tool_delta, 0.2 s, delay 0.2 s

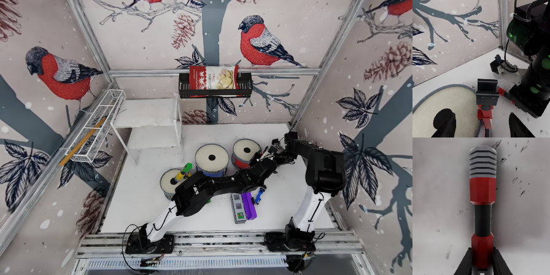R 416 854 535, -7 97 24, 97 0 24, 22. L 290 698 480, 42 25 87, 86 19 -47, 56. Camera 879, 0 76 65, 100 0 0

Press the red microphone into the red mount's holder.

R505501482500500500478 L500500500500500500501
